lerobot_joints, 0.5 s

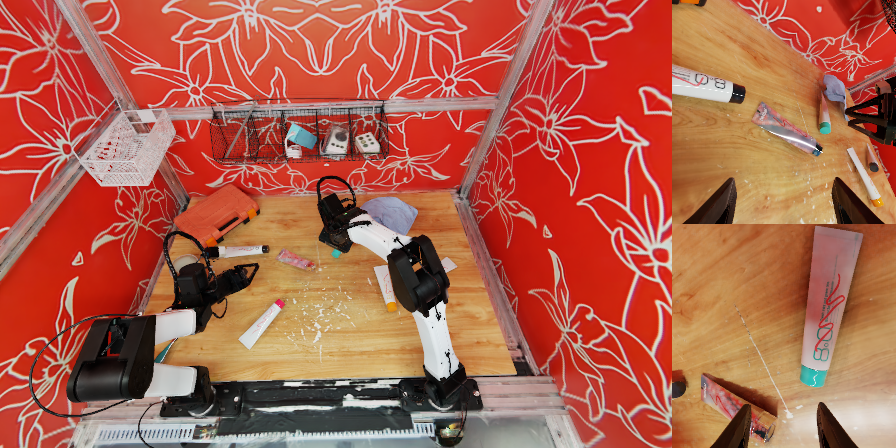R joints 33 121 97 -39 2 56, 439 -37 92, 41 20 -89, -33 -87 -35, 48. L joints 3 79 18 34 34 -31, 333 220 104, 75 -54 -38, -16 -71 68, 67. Camera -146 -60 888, 64 1 -77, -2 -100 -3
{"right_j1.pos": 33.3, "right_j2.pos": 121.0, "right_j3.pos": 97.4, "right_j4.pos": -39.2, "right_j5.pos": 2.3, "right_j6.pos": 55.5, "right_grip.pos": 51, "left_j1.pos": 2.6, "left_j2.pos": 79.1, "left_j3.pos": 17.7, "left_j4.pos": 34.5, "left_j5.pos": 34.2, "left_j6.pos": -30.9, "left_grip.pos": 72}

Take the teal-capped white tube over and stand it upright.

{"right_j1.pos": 35.8, "right_j2.pos": 133.7, "right_j3.pos": 119.9, "right_j4.pos": -59.8, "right_j5.pos": 20.8, "right_j6.pos": 60.1, "right_grip.pos": 70, "left_j1.pos": 2.6, "left_j2.pos": 79.1, "left_j3.pos": 17.7, "left_j4.pos": 34.5, "left_j5.pos": 34.3, "left_j6.pos": -30.9, "left_grip.pos": 70}
